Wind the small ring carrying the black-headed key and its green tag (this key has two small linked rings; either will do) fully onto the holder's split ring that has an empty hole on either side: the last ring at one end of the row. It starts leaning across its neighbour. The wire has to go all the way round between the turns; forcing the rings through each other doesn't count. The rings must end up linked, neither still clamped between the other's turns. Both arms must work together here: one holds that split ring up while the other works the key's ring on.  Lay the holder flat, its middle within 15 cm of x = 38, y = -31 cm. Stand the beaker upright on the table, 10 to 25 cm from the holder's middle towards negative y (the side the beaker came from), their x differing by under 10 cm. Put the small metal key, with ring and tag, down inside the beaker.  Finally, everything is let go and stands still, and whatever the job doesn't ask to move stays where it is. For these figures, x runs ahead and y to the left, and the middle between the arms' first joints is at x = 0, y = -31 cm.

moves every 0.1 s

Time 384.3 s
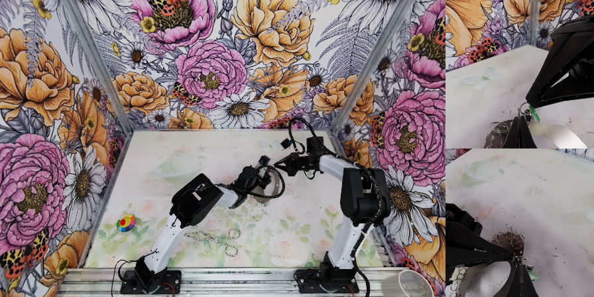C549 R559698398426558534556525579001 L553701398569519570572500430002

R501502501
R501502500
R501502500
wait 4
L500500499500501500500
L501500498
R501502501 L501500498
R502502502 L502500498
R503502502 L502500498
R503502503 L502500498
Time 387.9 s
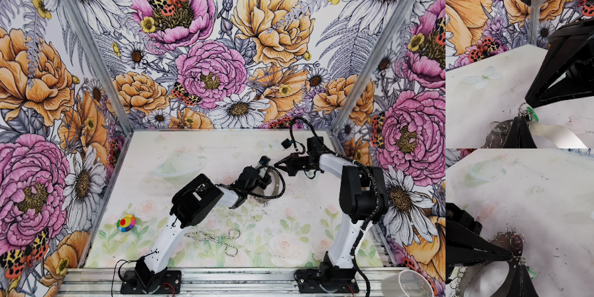C549 R559700399424557532554528580001 L553701397568519570572500430002

R504501504502502498499
R502500503
R502501503
R502501503
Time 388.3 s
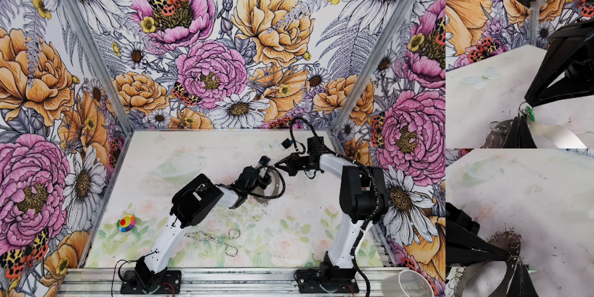C549 R560700399424557532554528579001 L553701397568519570572500430002

R502501503
R502500503
R502501503
R502500503
R502501502498501502499
R502501502494502505499 L500500499500499499500
R502502502490503509499
R502501502488503510499 L500500499501499499500
R503501502487504510499
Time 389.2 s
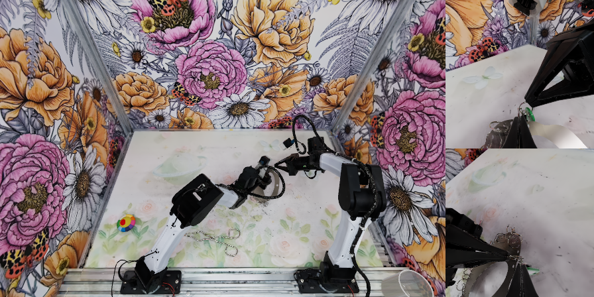C549 R559701399420553528553540575001 L553701397568519571572500431002

R503500501487504510499 L501499499502500498500
R503500501487504510499 L501499499502500498500
R503500501486504511499 L501500499502500498500
R502501501486503511499
